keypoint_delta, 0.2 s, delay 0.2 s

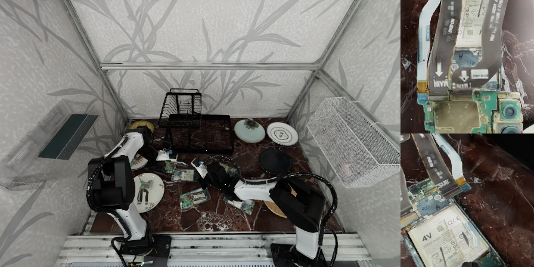R -21 739 353, -66 52 54, 63 0 78, 0. L -176 702 374, 45 89 -3, -6 -1 -100, 60. Camera 795, 0 77 64, 100 0 0

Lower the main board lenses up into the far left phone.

R501525500500500500500500500 L513518498499500506498500494
